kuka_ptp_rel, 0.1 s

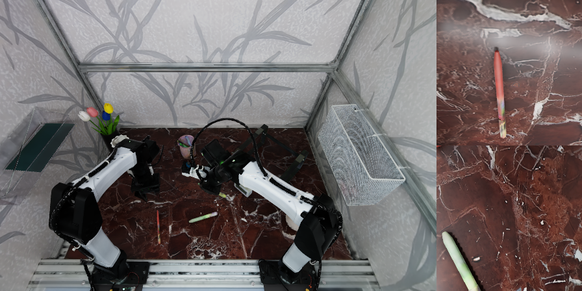R joints 45 93 85 -54 -13 -31, 254 4 203, 17 49 -86, 97 -22 7, 10. L joints -16 97 80 -84 8 -28, 241 209 130, -25 -8 -96, 24 -97 2, 43. Camera -119 -54 885, 64 0 -77, 0 -100 0

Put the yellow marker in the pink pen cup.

R: PTP_REL {A1 -1.77, A2 2.75, A3 2.00, A4 4.36, A5 -0.98, A6 1.45}
R: GRIP(0.0)
L: PTP_REL {A1 0.05, A2 0.08, A3 0.07, A4 -0.06, A5 0.04, A6 0.08}
L: GRIP(43.7)
